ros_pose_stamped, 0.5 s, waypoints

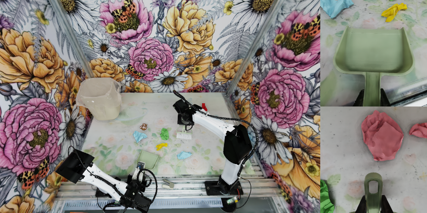R 370 -118 120, 41 -11 -91, -14 -99 6, 18. L 73 156 45, 72 -21 -66, -31 -95 -3, 19. Camera -125 56 884, 64 -1 -77, -1 -100 0
right_pose: {position: {x: 0.3703, y: -0.1179, z: 0.1200}, orientation: {x: 0.974, y: -0.062, z: 0.213, w: 0.045}}
right_gripper: {position: 0.0177}
left_pose: {position: {x: 0.0728, y: 0.1563, z: 0.0445}, orientation: {x: 0.897, y: -0.149, z: 0.412, w: 0.051}}
left_gripper: {position: 0.0191}

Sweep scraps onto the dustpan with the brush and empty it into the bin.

right_pose: {position: {x: 0.4345, y: -0.0289, z: 0.1569}, orientation: {x: 0.864, y: -0.168, z: 0.464, w: 0.097}}
right_gripper: {position: 0.0000}
left_pose: {position: {x: 0.0764, y: 0.1157, z: 0.0425}, orientation: {x: 0.892, y: -0.175, z: 0.410, w: 0.077}}
left_gripper: {position: 0.0000}
